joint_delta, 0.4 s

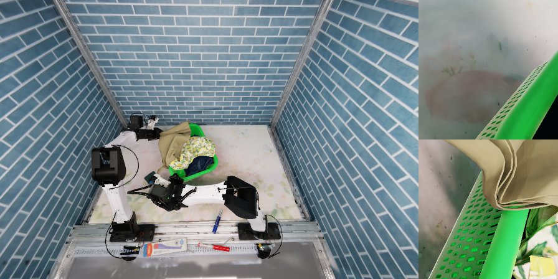R joints 78 114 83 -27 56 -11, 231 111 144, 87 11 -48, 48 -38 79, 16. L joints 3 119 92 -23 44 -7, 522 214 150, 50 -67 -56, -31 -74 60, 19. Camera -142 -50 879, 65 -2 -76, -2 -100 1

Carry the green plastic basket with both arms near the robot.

R535580644251581690484 L443561592447588537481
